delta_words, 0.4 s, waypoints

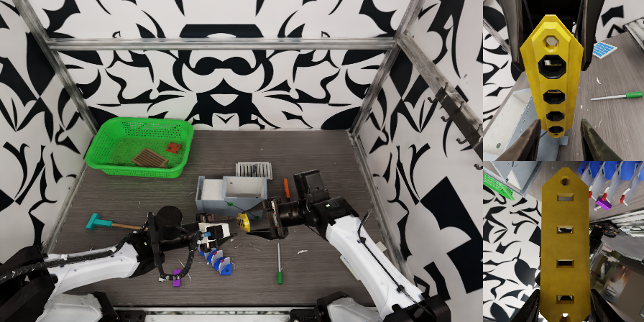R 27 653 310, -92 40 0, 22 49 -85, 46. L -20 705 321, 92 23 31, 17 47 -87, 39. Camera 884, 1 79 62, 100 -1 0

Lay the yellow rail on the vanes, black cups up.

R up 1 away 1 tipaway 0 close 46 L right 15 up 8 away 5 tipright 1 close 1
